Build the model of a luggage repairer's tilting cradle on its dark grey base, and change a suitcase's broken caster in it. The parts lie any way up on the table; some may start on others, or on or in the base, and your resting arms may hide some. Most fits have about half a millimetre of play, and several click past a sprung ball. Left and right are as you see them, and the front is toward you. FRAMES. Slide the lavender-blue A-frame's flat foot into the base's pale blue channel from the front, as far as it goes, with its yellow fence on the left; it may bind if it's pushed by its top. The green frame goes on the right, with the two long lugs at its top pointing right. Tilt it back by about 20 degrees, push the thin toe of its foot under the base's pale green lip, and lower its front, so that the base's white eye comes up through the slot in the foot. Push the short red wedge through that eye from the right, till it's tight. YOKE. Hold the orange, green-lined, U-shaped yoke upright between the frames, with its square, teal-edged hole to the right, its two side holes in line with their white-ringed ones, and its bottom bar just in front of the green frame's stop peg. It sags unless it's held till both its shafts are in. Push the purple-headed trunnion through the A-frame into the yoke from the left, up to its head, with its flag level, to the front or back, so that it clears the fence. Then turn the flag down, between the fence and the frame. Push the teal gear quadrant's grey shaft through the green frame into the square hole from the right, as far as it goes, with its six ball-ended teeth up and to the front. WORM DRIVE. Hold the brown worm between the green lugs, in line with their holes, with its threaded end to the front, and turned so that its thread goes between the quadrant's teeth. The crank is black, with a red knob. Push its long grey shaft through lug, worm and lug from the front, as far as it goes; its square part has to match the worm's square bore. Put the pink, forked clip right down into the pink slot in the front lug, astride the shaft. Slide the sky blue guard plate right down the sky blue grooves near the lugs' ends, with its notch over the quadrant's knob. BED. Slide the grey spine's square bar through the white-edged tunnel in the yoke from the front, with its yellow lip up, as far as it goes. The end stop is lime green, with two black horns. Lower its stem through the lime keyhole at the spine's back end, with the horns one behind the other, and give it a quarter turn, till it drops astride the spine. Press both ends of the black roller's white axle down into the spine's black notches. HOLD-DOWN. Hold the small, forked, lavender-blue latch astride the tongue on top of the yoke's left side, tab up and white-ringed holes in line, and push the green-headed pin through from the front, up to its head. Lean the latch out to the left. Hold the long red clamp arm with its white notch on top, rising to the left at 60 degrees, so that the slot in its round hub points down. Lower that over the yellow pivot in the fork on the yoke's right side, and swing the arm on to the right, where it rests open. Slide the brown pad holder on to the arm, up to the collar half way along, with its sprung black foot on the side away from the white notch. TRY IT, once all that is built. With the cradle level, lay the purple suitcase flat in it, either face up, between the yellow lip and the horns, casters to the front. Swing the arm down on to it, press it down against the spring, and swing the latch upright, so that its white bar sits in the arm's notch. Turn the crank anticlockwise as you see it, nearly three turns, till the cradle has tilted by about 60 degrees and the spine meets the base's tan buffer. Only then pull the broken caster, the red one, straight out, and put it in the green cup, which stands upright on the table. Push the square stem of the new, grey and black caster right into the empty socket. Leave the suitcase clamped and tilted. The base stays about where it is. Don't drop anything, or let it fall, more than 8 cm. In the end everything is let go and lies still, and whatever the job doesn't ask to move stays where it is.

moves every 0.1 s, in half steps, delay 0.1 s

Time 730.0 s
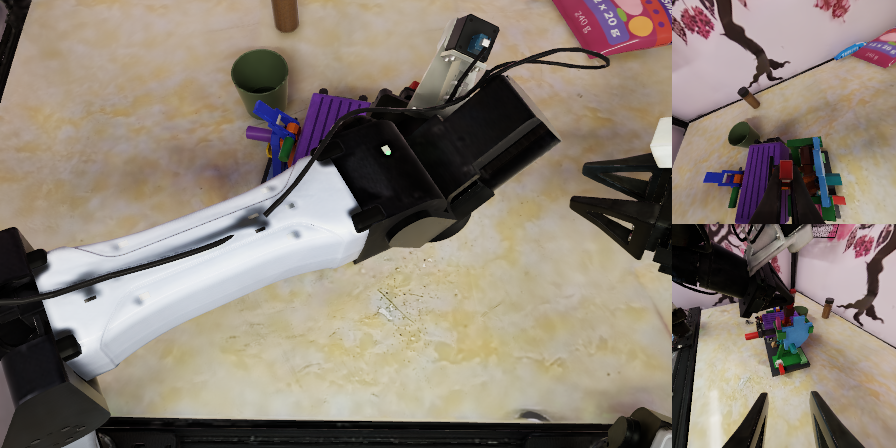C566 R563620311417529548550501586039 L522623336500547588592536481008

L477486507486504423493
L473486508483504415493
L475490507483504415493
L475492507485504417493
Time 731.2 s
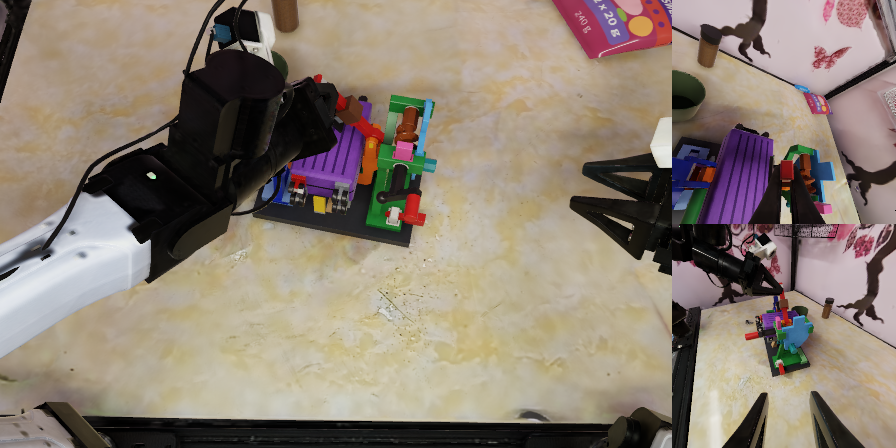C566 R563620311417529548550501586039 L503626341548540578574434488008

L488498500495506416493
L488496500497506416493
L488520498493502426493
L484546500488500437493
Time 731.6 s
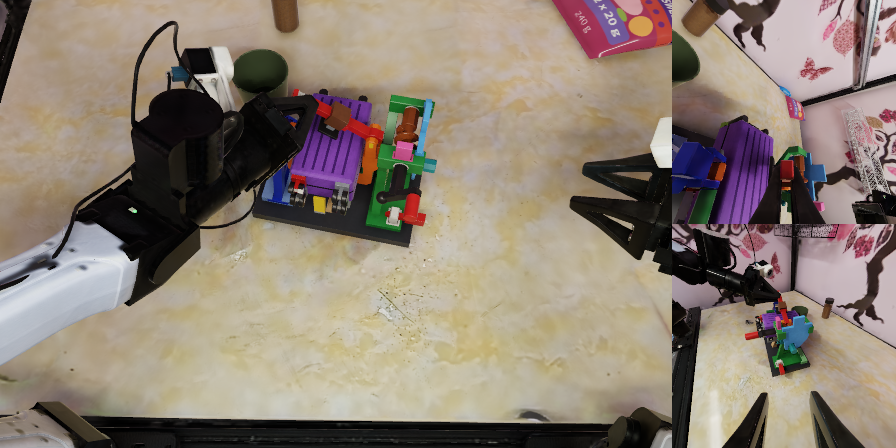C566 R563620311417529548550501586039 L498632342559526576546411495008

L492532497492500457493
L496518497497502474493
L499508496498500488492
L499504496
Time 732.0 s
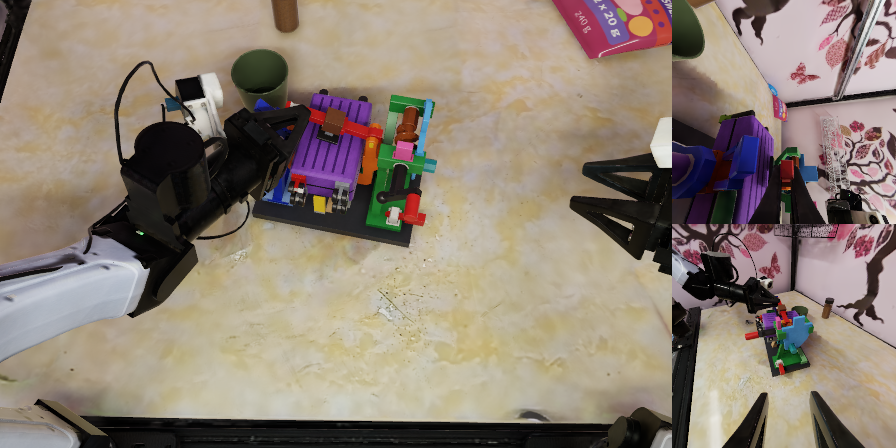C566 R563620311417529548550501586039 L497636342564516575526403499008

L501502494
L501502494
L501502496
hold
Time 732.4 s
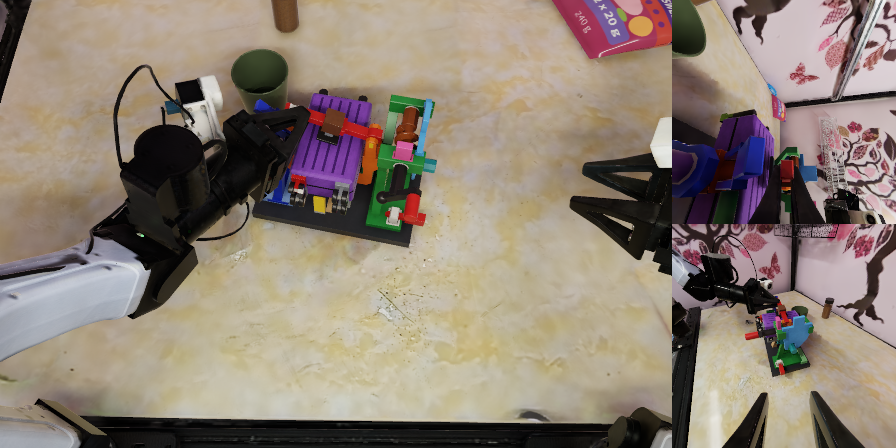C566 R563620311417529548550501586039 L497636342564515575524403499008

L502500498500500500514
L500500498500500500513
L500500498500500502511
hold
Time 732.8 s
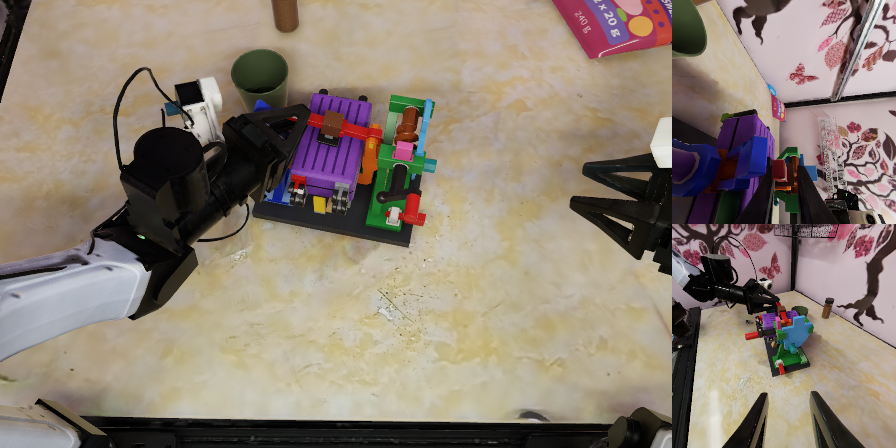C566 R563620311417529548550501586039 L496636342564515575524403499020

hold
hold
L491496491
L486494484
L481492478
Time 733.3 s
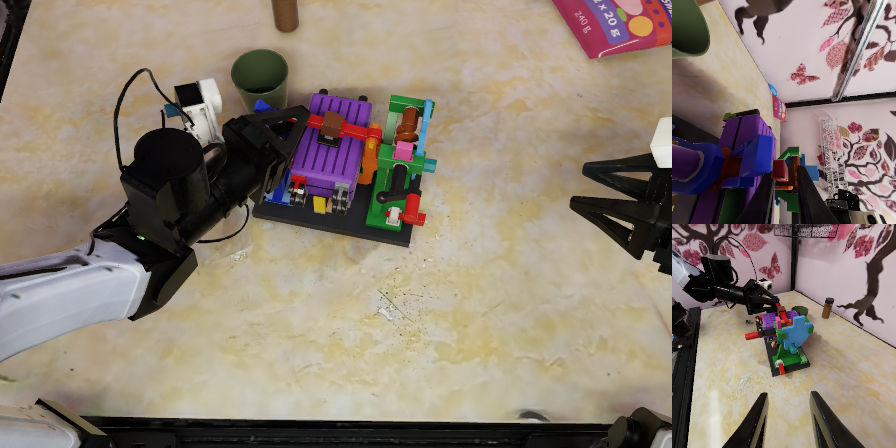C566 R563620311417529548550501586039 L496637341564516575524403500020

L485484480
L486484484
L486490486
L484494484
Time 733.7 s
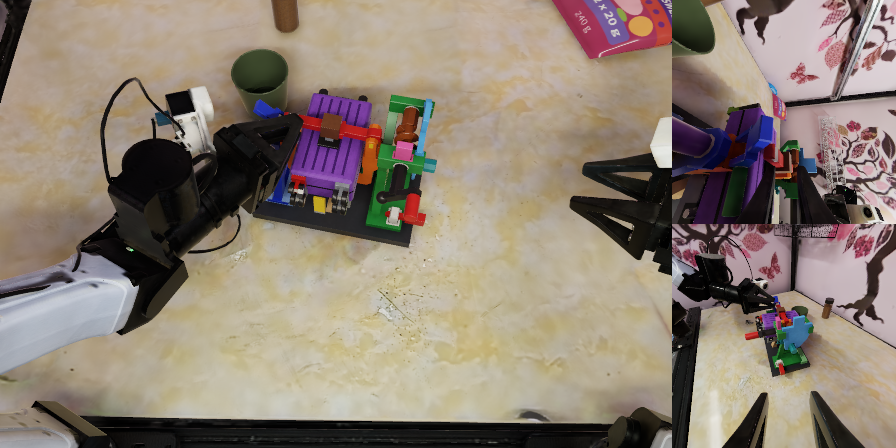C566 R563620311417529548550501586039 L494636338564516575524403500020

L484494484
L489492489
L493492493
L496494497
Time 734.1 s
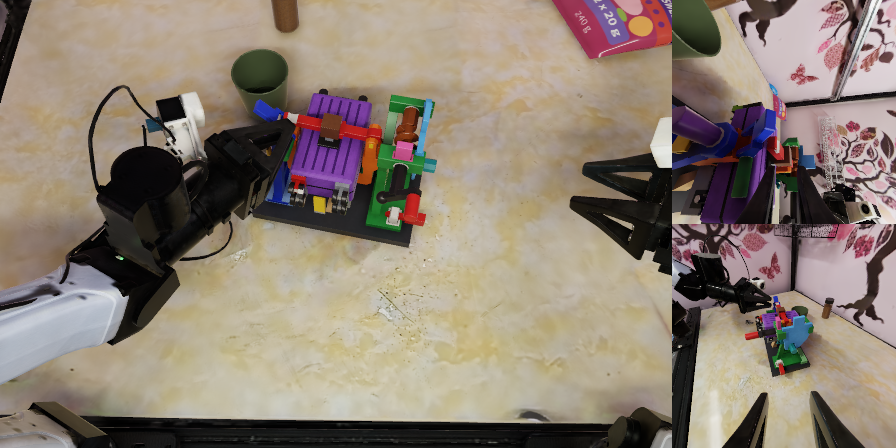C566 R563620311417529548550501586039 L492636336563516576524403500020

L496496497
L498494496
L498494496
L499494496
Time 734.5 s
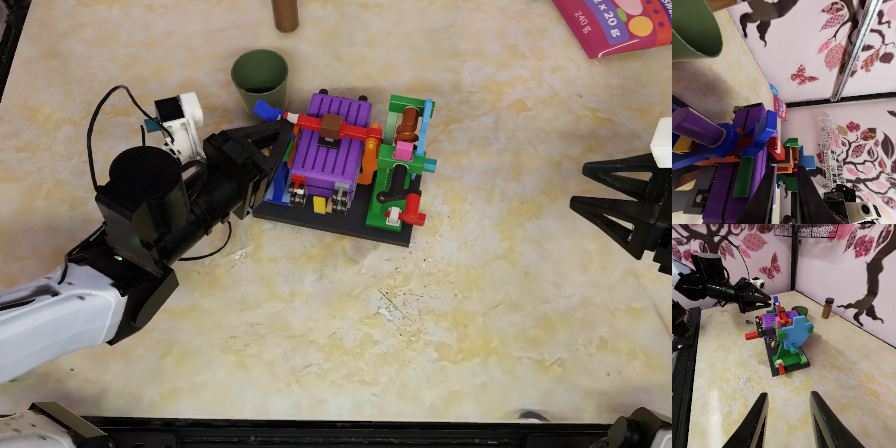C566 R563620311417529548550501586039 L492636336563516576524403500020

L499496496
hold
hold
hold
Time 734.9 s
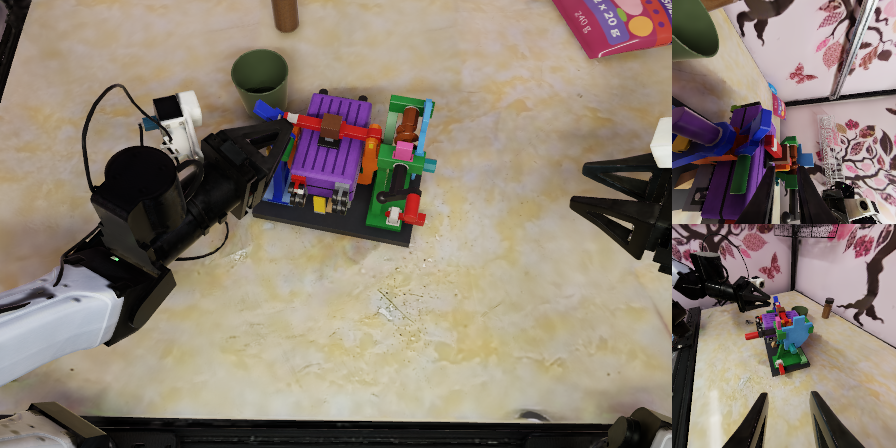C566 R563620311417529548550501586039 L492635336564515575524403499020

hold
R499496506486500502500 L493498493494500503500
R496492513474502503500 L486496486489502505500
R491482527458502503500 L476478467487504508500
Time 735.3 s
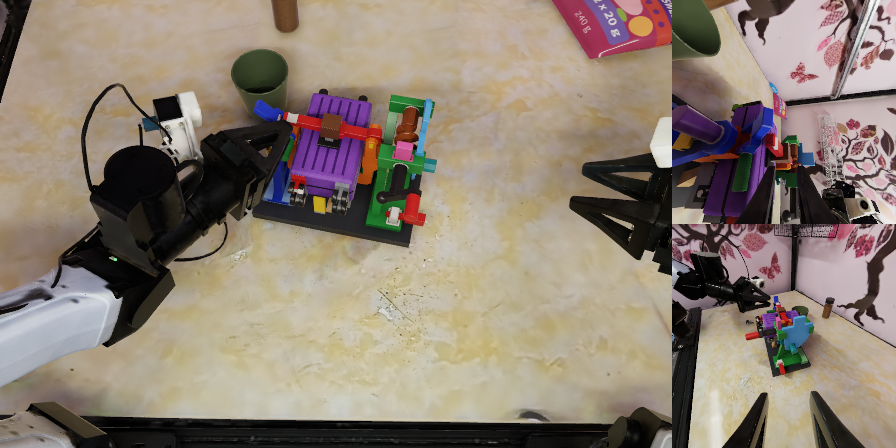C566 R563620312417530547550503587039 L491635335564517575525403500020

R488474536448504503500 L468464456487506508500
R482468547440506502493 L464466440486516520493
R478470549432510503493 L463476432484526530494
R470472552429512499493 L478520452476544549495
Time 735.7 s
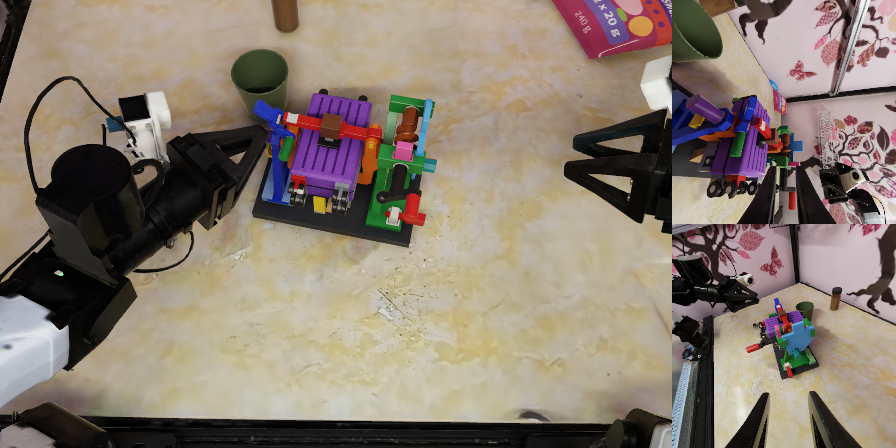C566 R560615319416537539549521585034 L485627328565521573529404501016

R469476554427516497500 L494562469470560564500
R459484554427520493494 L501592476461578557500
R452492553428522491500 L498600468455590544500
R446502547428526487494 L487566465457590512500
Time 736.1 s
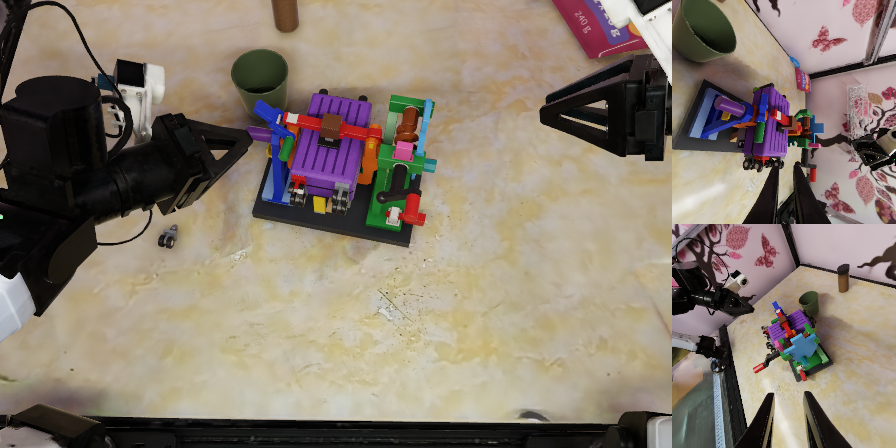C566 R553610328417548528551545573027 L480632327571547552554416502013

R442508548429526485500 L486518468463588481500
R439516544433528482494 L472474500477566450500
R437520542435530482500 L459448527487544429500
R438528538439530482494 L452458565494520424495
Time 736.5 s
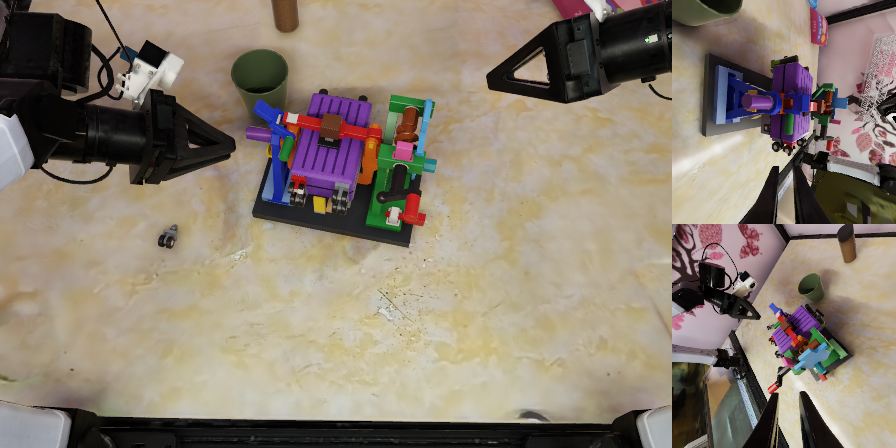C566 R541610336422560517558562552019 L473637331585549517550414498013

R438530538441530479500 L454474597500504425495
R439536540447530479495 L482510593501498445500
R436542538449530478500 L505536582501496464500
R437548530455530480500 L524532561503498477500
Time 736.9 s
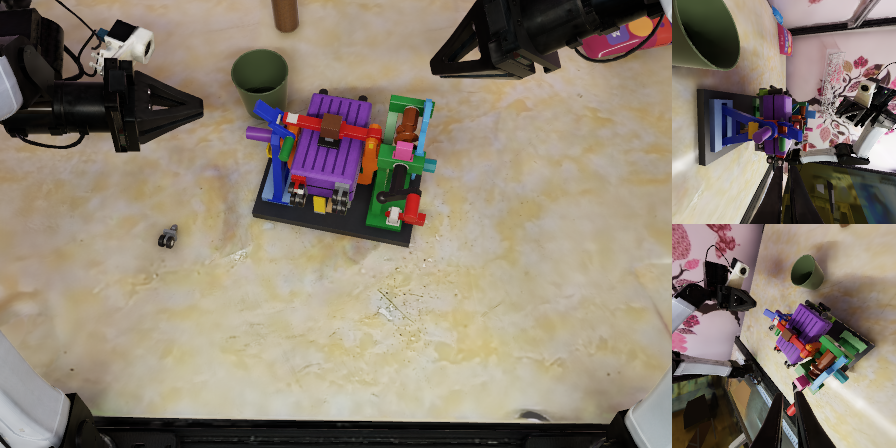C566 R528613342428569507567568529013 L465638345596524517524403498007

R435550527459530479500 L533532550500500482500
R436552520465532478500 L541522537498502484500
R434550519469532478500 L544512527496502484500
R433554515471532478495 L542498511496502482500
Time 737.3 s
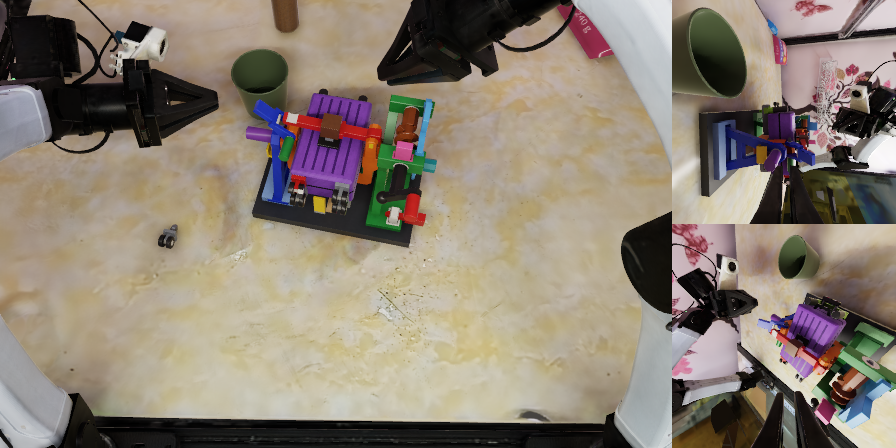C566 R516620344434575500575566508012 L469643351597517520518402497007

R431552515475532477495 L542488501498502482500
R439552512477530479500 L539482489498504484500
R445550509479526480500 L536476481498506486500
R457544508486524484500 L531476478498506488493
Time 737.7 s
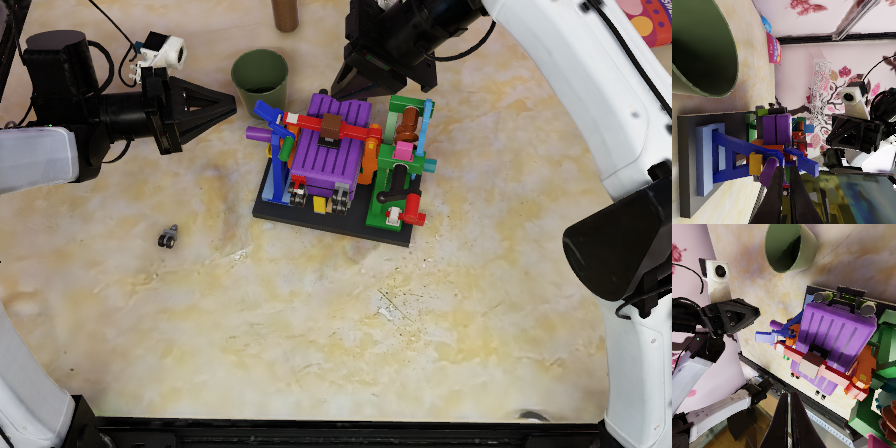C566 R503627343440580497580560492005 L474644350597511520511401499007

R465540507488520485500 L527480474496506488494
R475534507492516487495 L523486477497506490500
R477528511497512490495 L520490479497506494500
R488524514499508492500 L517496488498504496500
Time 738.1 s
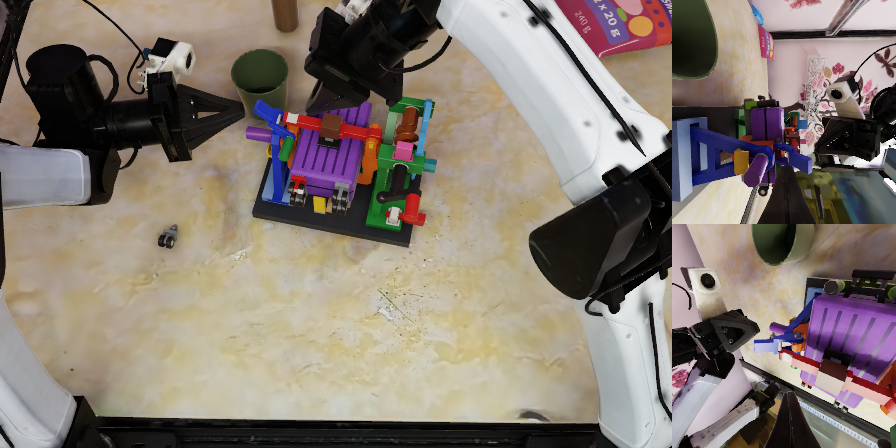C566 R497631342444582495582555482000 L477641346598506518507400499000

R498518512501506494500 L513500492496504497500
R500514514503504494500 L511500495
R502514514503504494500 L510502497
R502514514503504496500 L510506497494504499500
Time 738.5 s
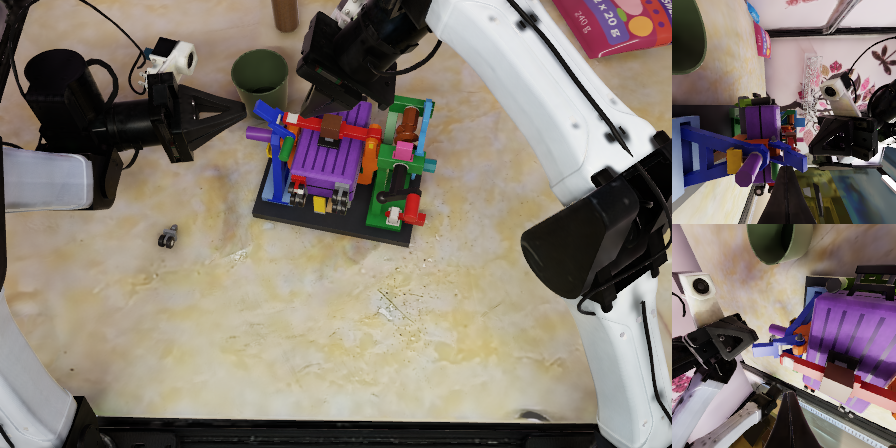C566 R496632342444583495582554480000 L478640345598505518505400498000

R502514514503502496500 L510508497494504499500
R500514512 L508510497494502501500
R499512510 L504510499
R499506508 L502508502
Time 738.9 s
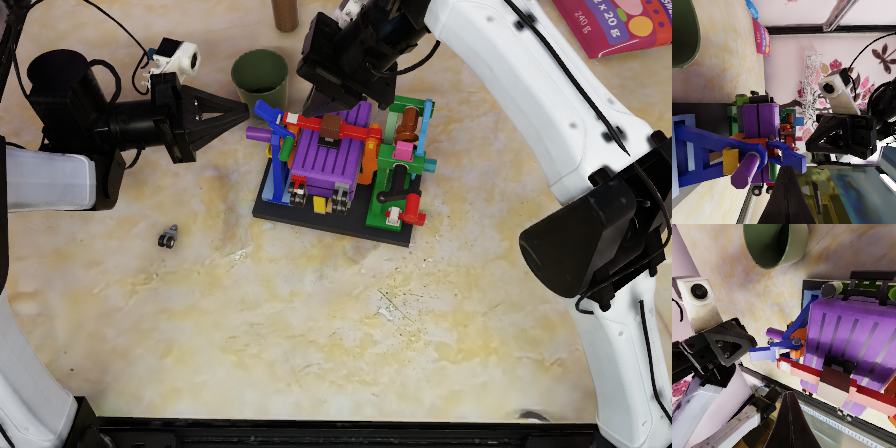C566 R496633342446584496583552479000 L479640345599505516505400499000

R499496504 L500506502
R498492502 L500506502
R498494502 L500504502
R498494500
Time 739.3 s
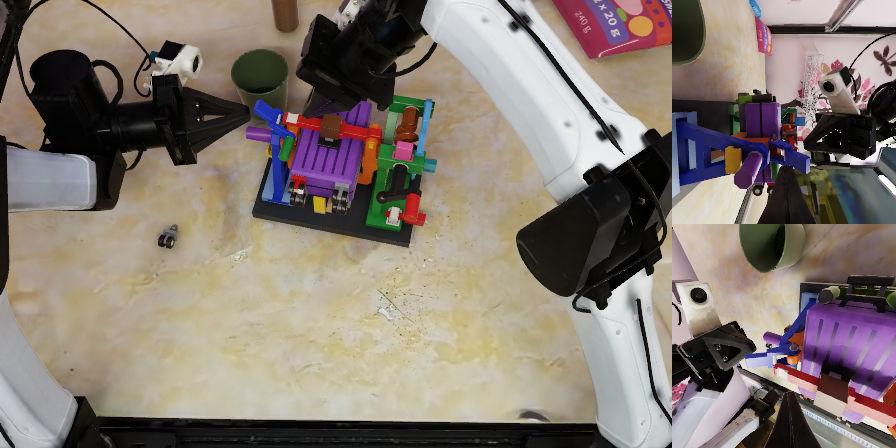C566 R496634343447585497583552479000 L479641345599505516505400501000

R500494500
R500494498
R500494498
R500496498
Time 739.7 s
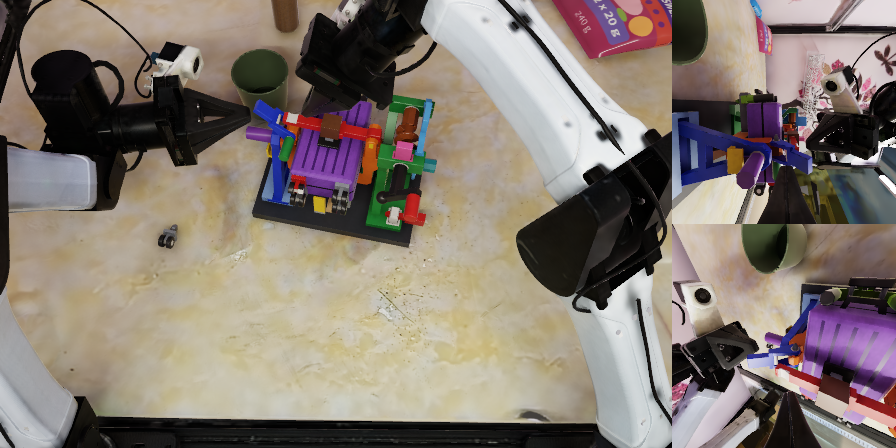C566 R496634344446584497583552479000 L479641345599506516506400501000

R500496498
R500496498
R500496498
hold
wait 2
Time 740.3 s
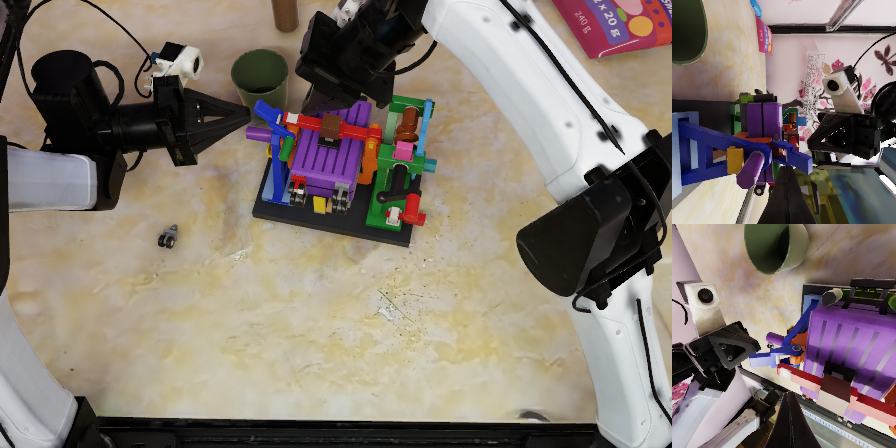C566 R496633344446584498583552480000 L479641345599506516506400501000

hold
R502510502 L510492499
R503520506502502502500 L520486497
R502524502 L522482497
R500518498500500502500 L516478498
R495494505507500505500 L508474499
R497490504504500503500 L506468499
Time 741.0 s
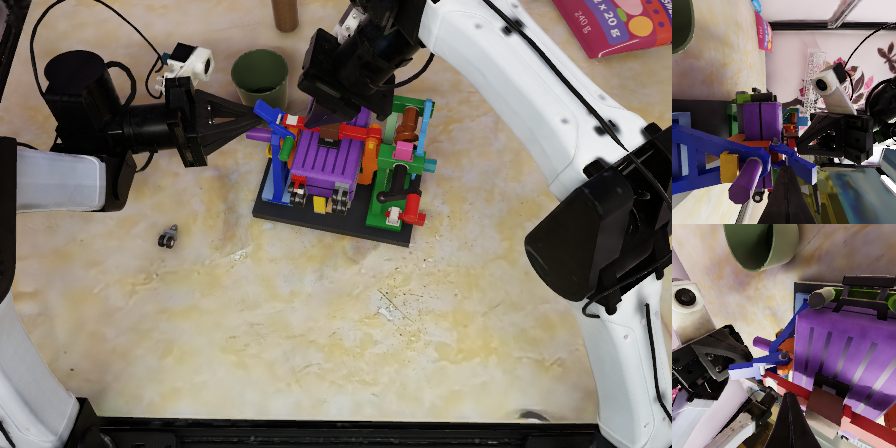C566 R496639343447585496583551479000 L482642344599506515506400501000

R501498504 L504468498
R504502503 L504470498
R505504505502502500500 L500474500
R503506506 L500476500
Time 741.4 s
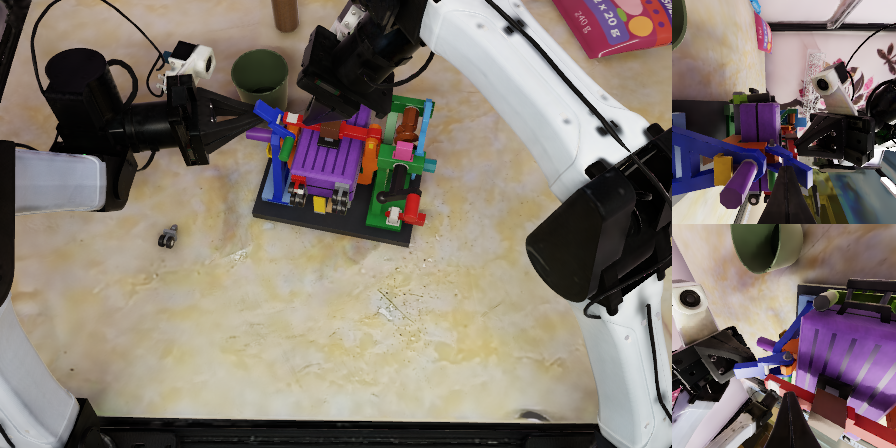C566 R496638343447584497583552480000 L483640344599506516506400501000

R503508506 L500476500
R503510506 L500476498
R502516502 L500478500
R504518498 L500486500
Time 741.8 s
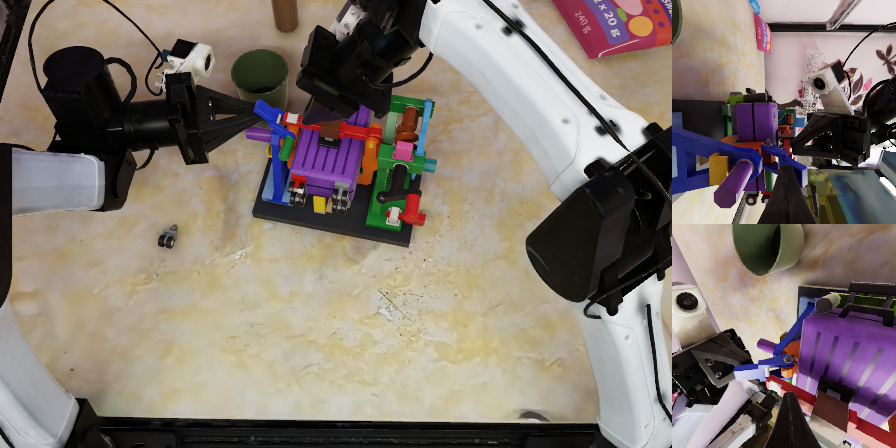C566 R496639344446584497583552480000 L483639344599506516506400501000

R511532491495502493500 L500494500
R520542485490504485500
R520542485488504483500
R526552481485504480500
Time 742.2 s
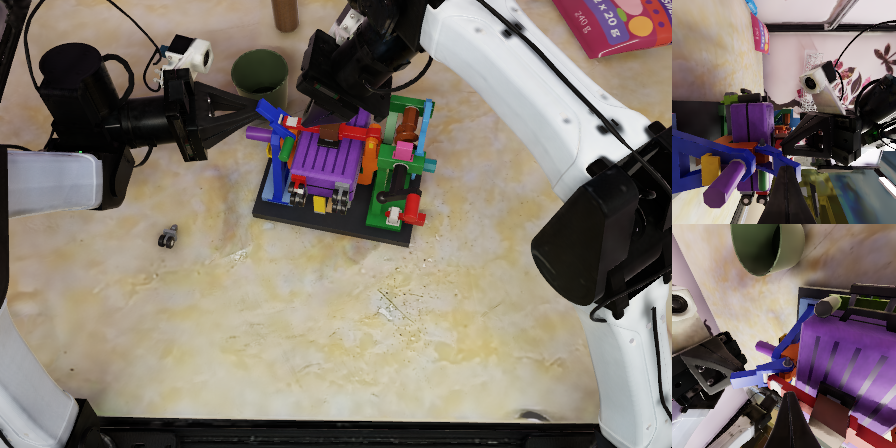C566 R496640344446584498583553481000 L483638344599506516506400501000

R529562478483504476500
R533570476481504474500
R537574475478504473500
R535572475478504473500
R537576475478504473500
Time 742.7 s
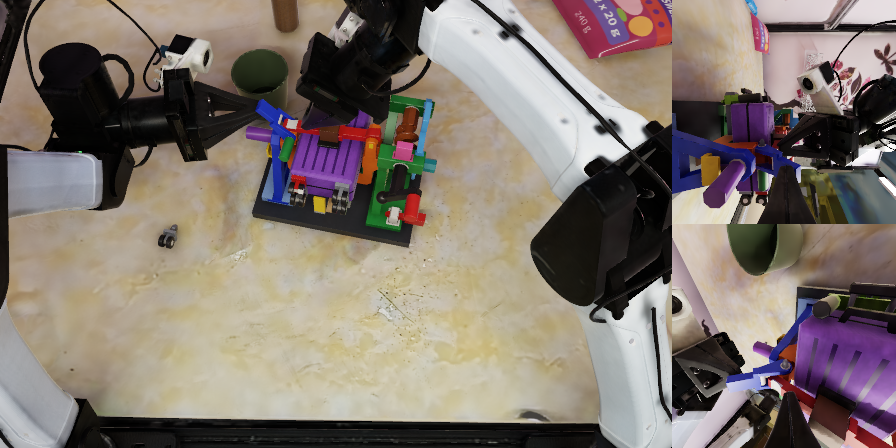C566 R495641344446584497583552481000 L483637344599506516506400501000

R537580475478504471500
R539586473476504469500
R541592473474506467500
R543598470473506465500
R543596470473506465500
R543596470473506465500
R543596470474506467500
R543596470473506465500
R543596470473506465500
R543596470473506465500
R543596470473506465500
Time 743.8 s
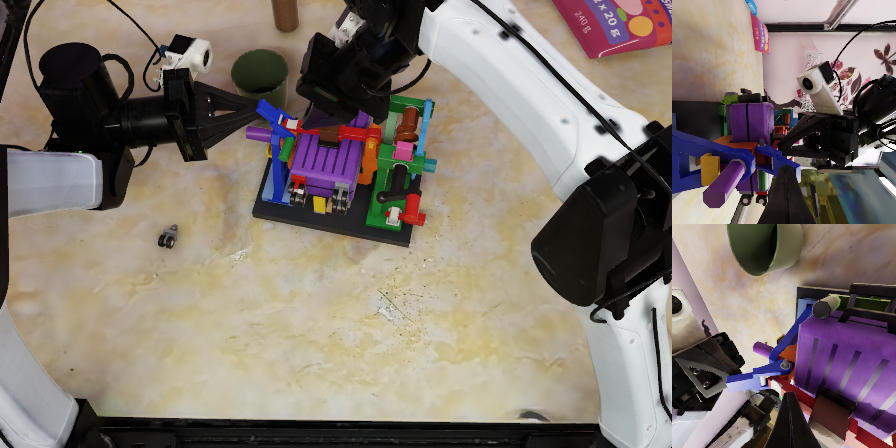C566 R495641344446584497583552481000 L483637344599506516506400501000

R543596470473506465500
R543596470473506465500 L504498499
R543596470473506465500 L506494499
R543596470473506465500 L510490499
R543596470473506465500 L512488498
R543596470473506465500 L512488500
R543596470473506465500 L512490500
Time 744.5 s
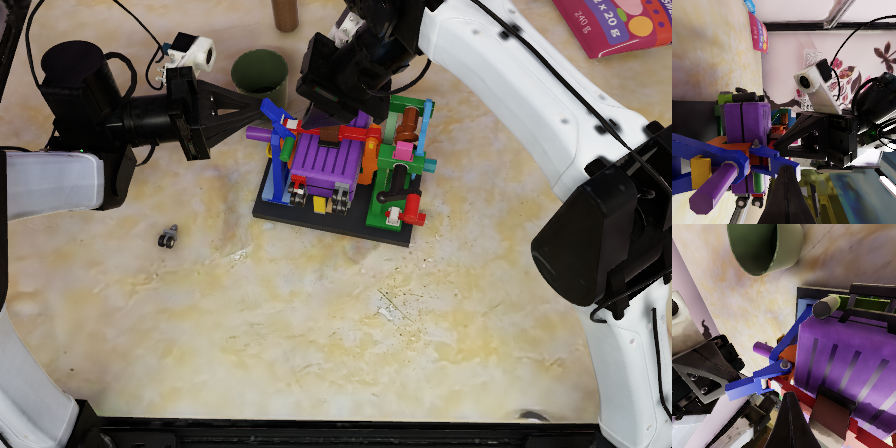C566 R495641344446584497583552481000 L484636343599506516506400500000

R543596470473506465500 L512490502
R543596470473506465500 L514490502
R543596470473506465500 L514488502
R543596470473506465500 L514488502
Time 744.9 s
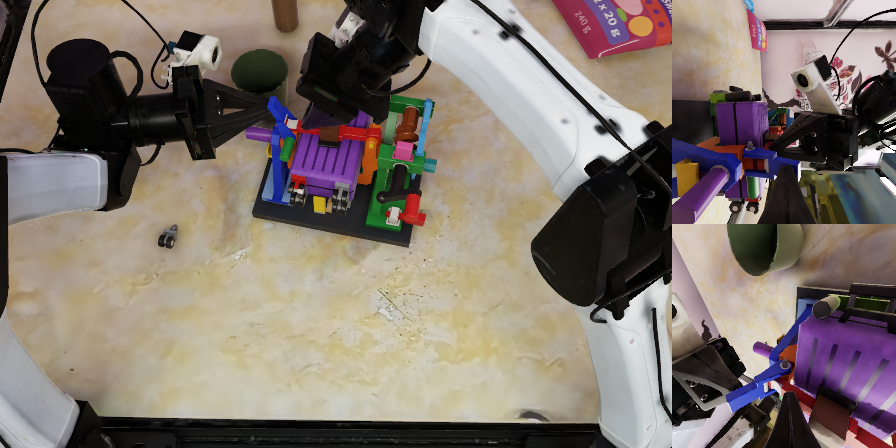C566 R495641344446584497583552481000 L486635343599506516506400500000

R543596470473506465500 L515488504
R543596470473506465500 L515490504
R543596470473506465500 L515490504
R543596470473506465500 L514490502
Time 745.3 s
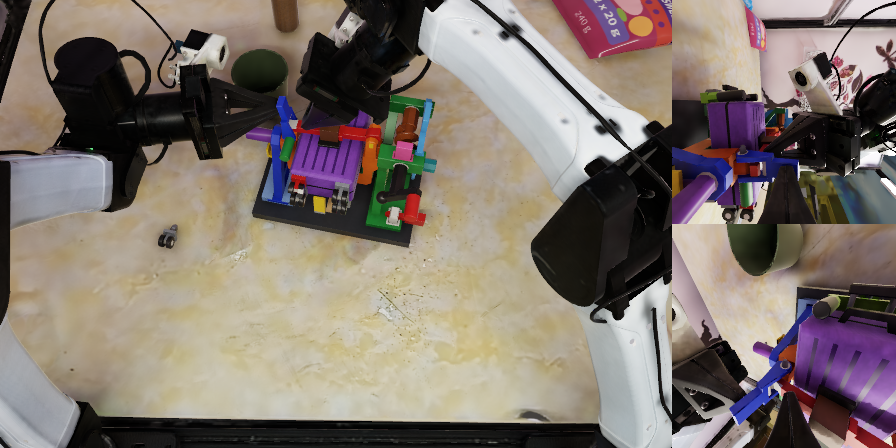C566 R495641344446584497583552481000 L489634342599506515506400501000

R543596470473506465500 L510490503
R543596470473506465500 L506492503
R543596470473506465500 L503494506
R543596470473506465500 L501496506
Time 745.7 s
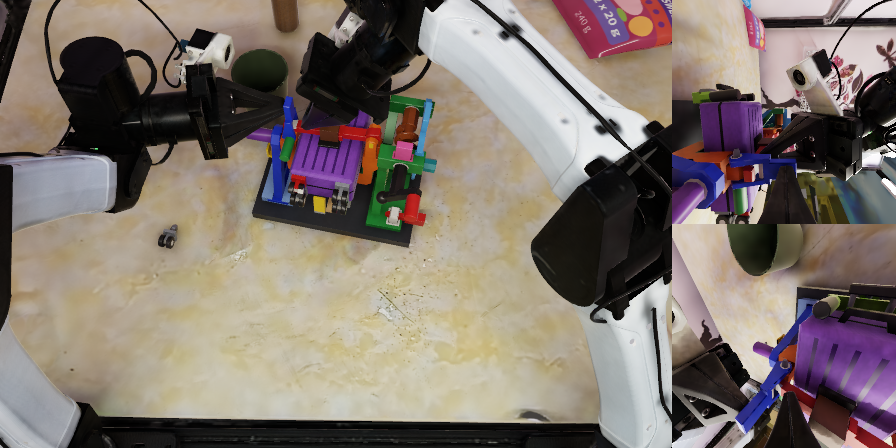C566 R496641344446584497583552481000 L490633342599506516506400500000

R543596470473506465500 L501496504
R543596470473506465500 L501496504
R543596470473506465500 L501496504
R543596470473506465500 L501496504
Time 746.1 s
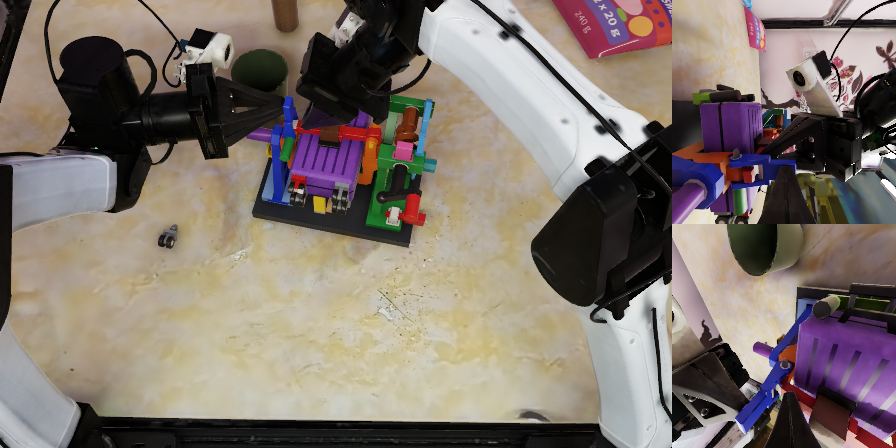C566 R496641344446584497583552481000 L490633342599506516506400501000

R543596470473506465500
R543596470473506465500
R543596470473506465500
R543596470473506465500
R532570480479504477500
R519542490486504488500
R519542491486504488500
R511520495491502495500
R506502497496502501500
R506498499
R510494499
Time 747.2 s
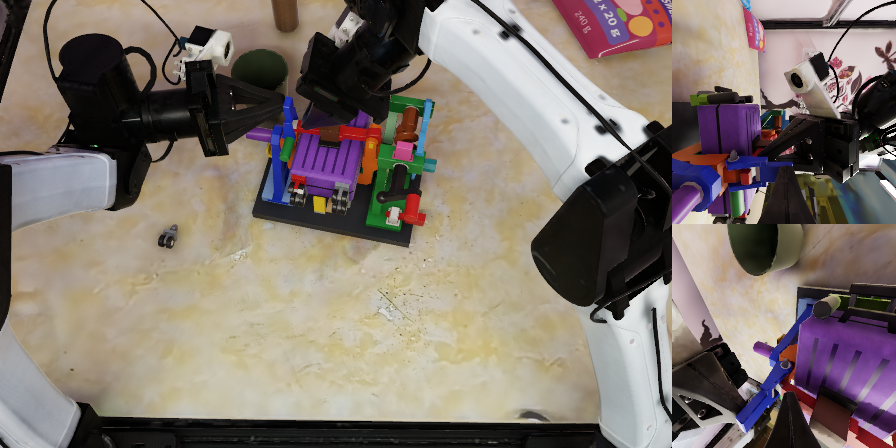C566 R495641344446584497583553481000 L490633343599506516506400501000

R514492496496504497500
R515492492493504495500 L494502501
R511484493496502497500 L486502502
R512480496 L480502503
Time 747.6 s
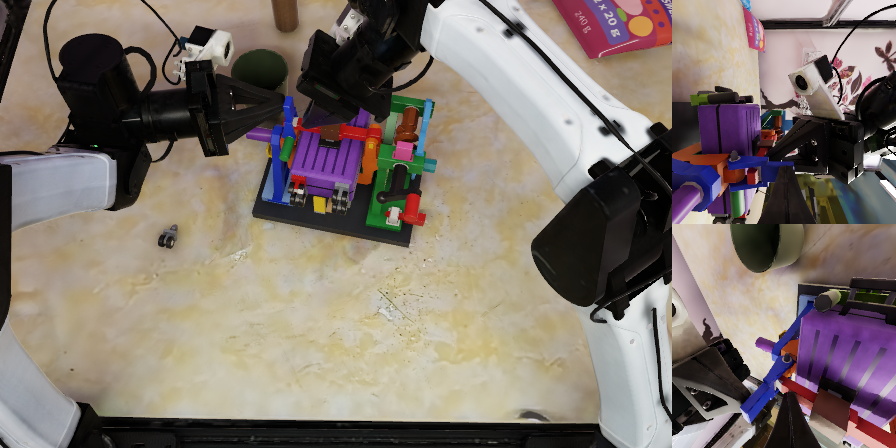C566 R496638343446584497583553481000 L490633343599506516506400501000

R514490496496504497500 L476502503
R514500496493504495500 L474502503500502498500
R510502499493502495500 L476502501
R504496503 L480502501
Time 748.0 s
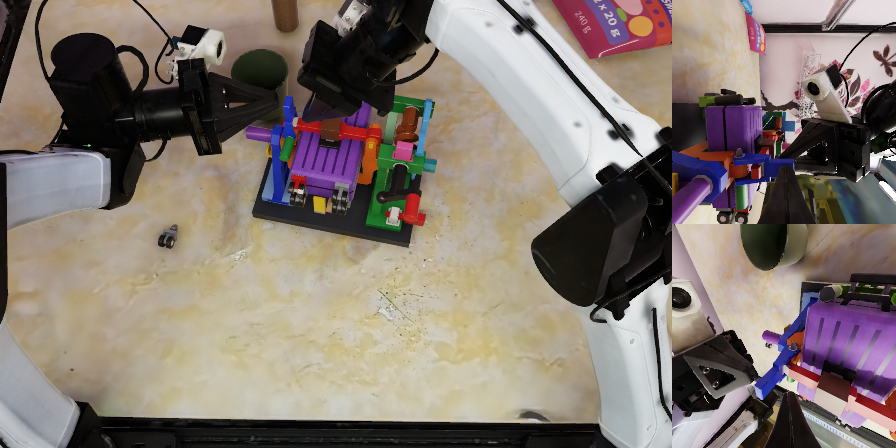C566 R496634342446584497583553481000 L488633344598506518506400502000

R501500506498502496500 L480504501
R501510504496502497500 L478504503502502500500
R504518499493502495500 L482506502
R502520502493502495500 L488508502
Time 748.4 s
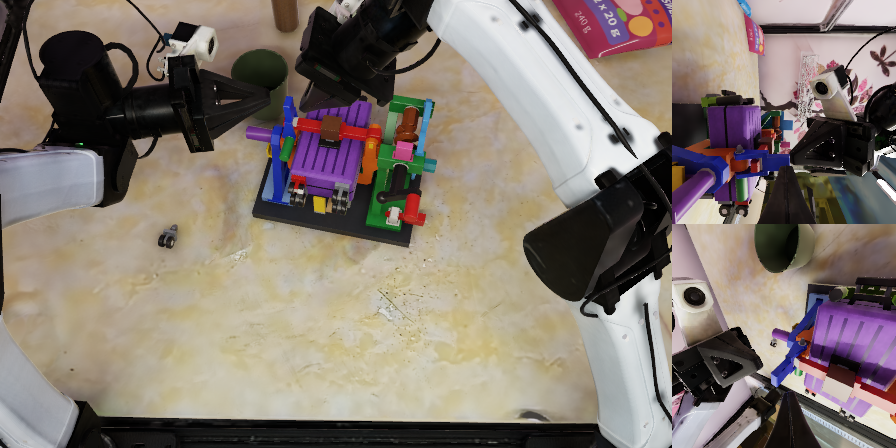C566 R496631343445583499582554482000 L486632344598505518505400501000

R502520502493502495500 L494508499
R502522502493502495500 L494508499
R504522499493502495500 L494508499
R504522499493502495500 L494508499
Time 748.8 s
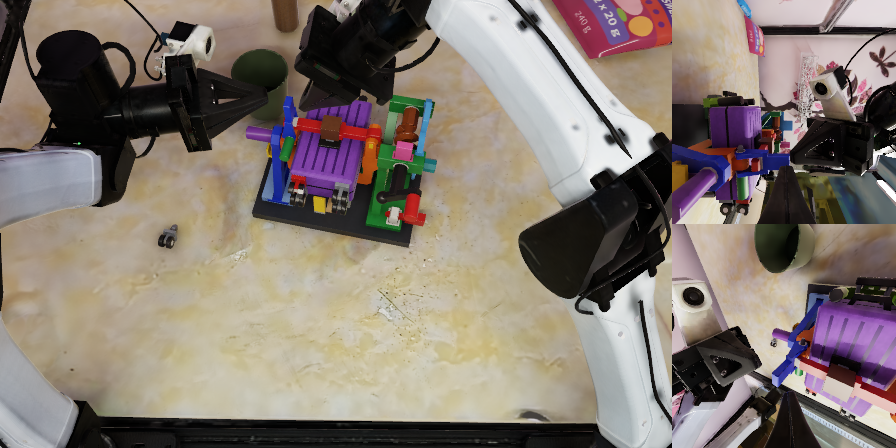C566 R496631343445583499582554482000 L485632344598505518505400501000

R502520502496502497500 L494508499
R502516502 L496508501
R502510502 L498506500
R502506502
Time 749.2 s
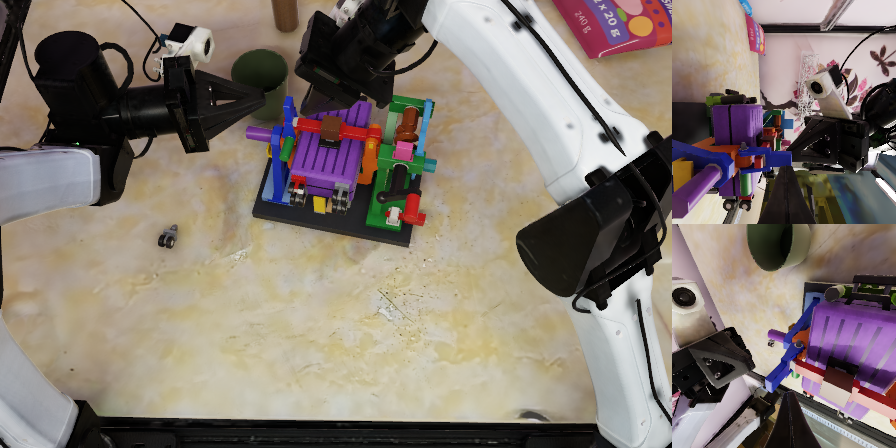C566 R496633343446584497583553481000 L484633344598505517505400502000

R500504502
R501500504
R499496504
R499492504
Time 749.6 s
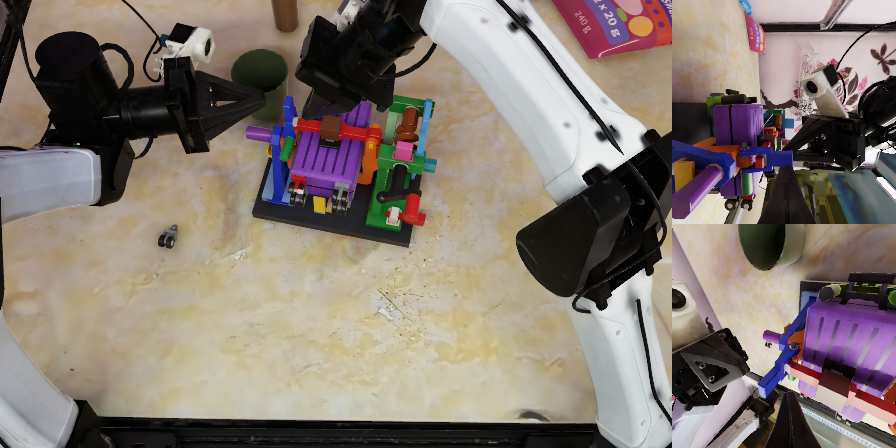C566 R496634343447585496583551479000 L484633344599505516505400501000

R499494504
R500494502
R500494502
R500494500
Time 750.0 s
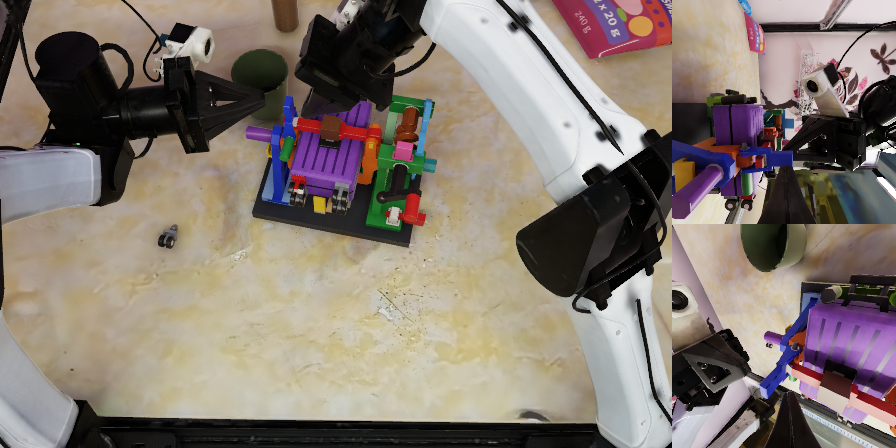C566 R496634343447584497583552480000 L484633344599505516505400500000

R500496500
R502496500
R502496500
R500496500
R500496498
R500496498
R500496500
R500478502506502503514 L490504501513498506500
R501462506511502505507 L480506501526494511500
R506438501520508501509 L461500497543492519500
R513414494530512496500 L450488490558490525500
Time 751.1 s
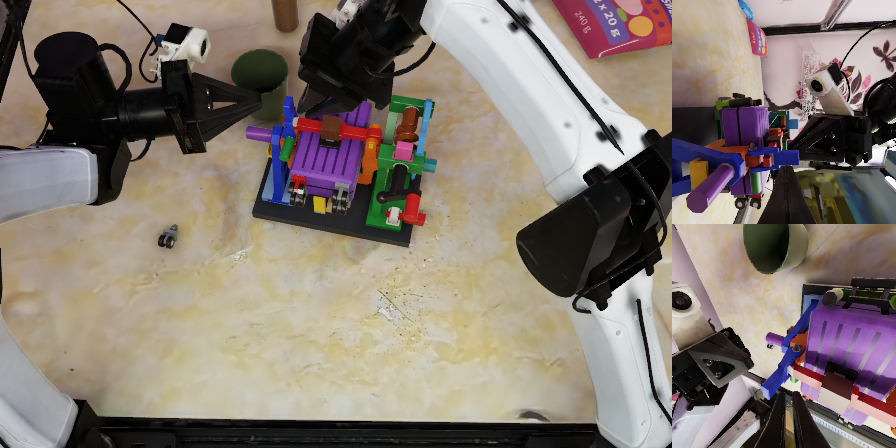C566 R496633344446584498583552480008 L482635345598507518508400495000

R526432454534522469506 L438474476573488531500
R535466415533530443500 L433472466580490538500
R550498389535534427500 L433478450580492542500
R565510393542536422500 L436486440579494546500
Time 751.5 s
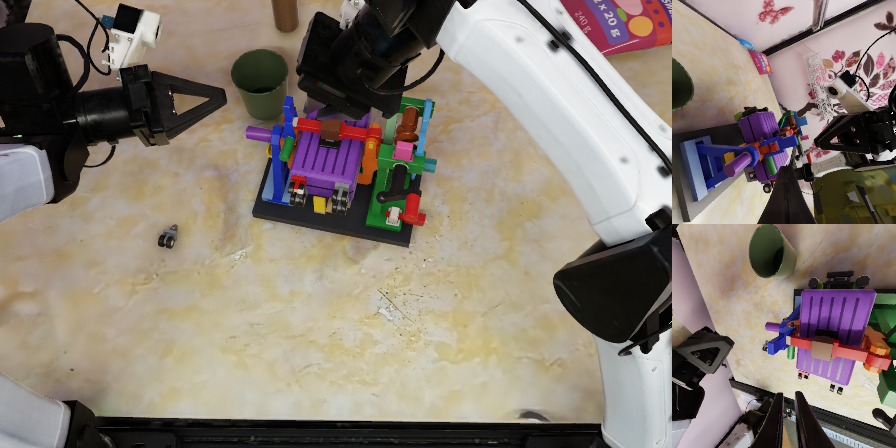C566 R499624334460591514589542480013 L472631343595512529523410462000

R596504413555538424506 L444490425579500548500
R612484431567538429506 L450492412577504549500
R617464441581532441506 L459492398575508551500
R612450445591524452500 L466492389573512551500
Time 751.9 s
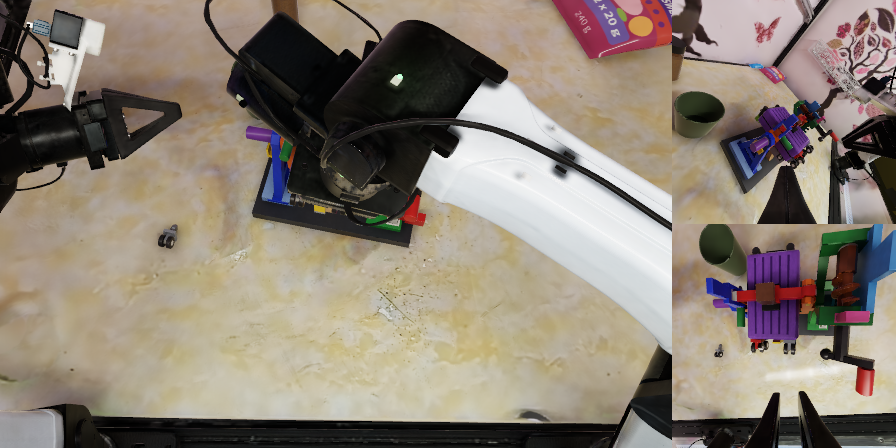C566 R508626313497593537597512477019 L461628335590520539542441431000

R588484462576516466508 L476494390564514546500
R558514480560510480506 L484496393556514541500
R531546502537508489507 L494496404545514535500
R515562510521506493505 L499496413536512528500
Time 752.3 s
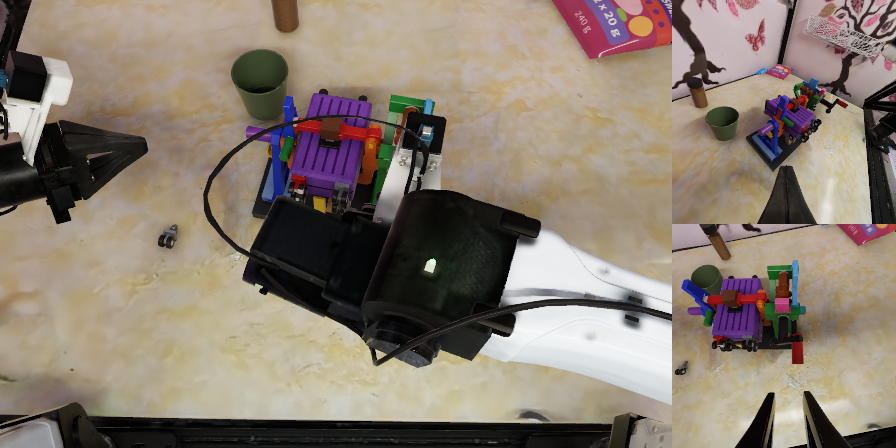C566 R521626303514576563597502477028 L455625323586525544549480415000

R509548509514504496505 L503498431525510521500
R511534505510502497500 L503498445516506514500
R508512503510502499500 L507500461507504507500
R506500503510500499500 L506502471
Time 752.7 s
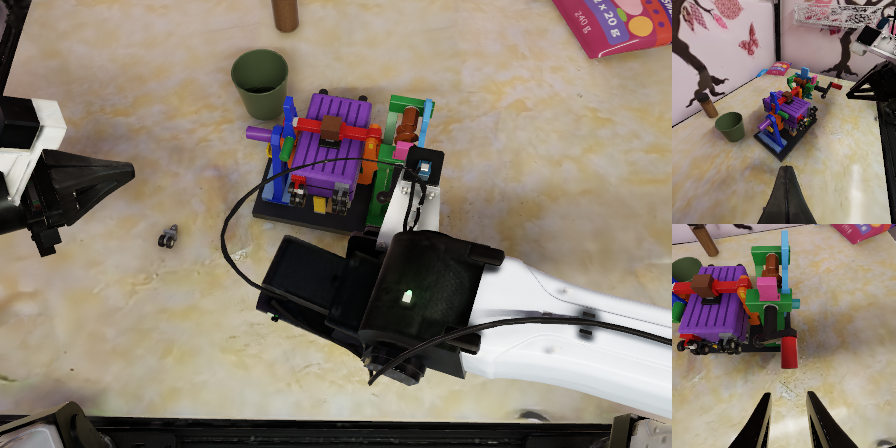C566 R522636303517574565597499475033 L453624315584528546548501412000

R506492503510500499500 L509504477
R508490503508500497500 L508506481492502497500
R510492503507502495500 L508506481492502497500
R512492502507502495500 L508504483492502497500
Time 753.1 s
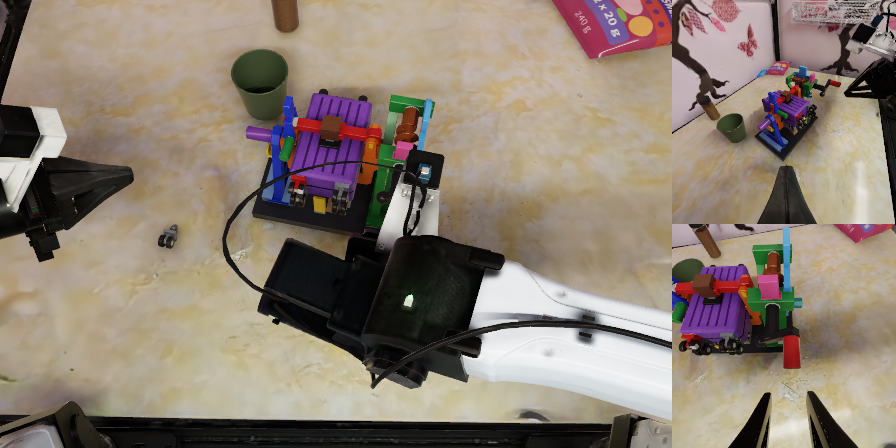C566 R522636303516573566597502475033 L453624314584528546547504412000

R510494501505500495500 L506504485494500497500
R510496501 L505502489
R508498499 L503502494
R506500499
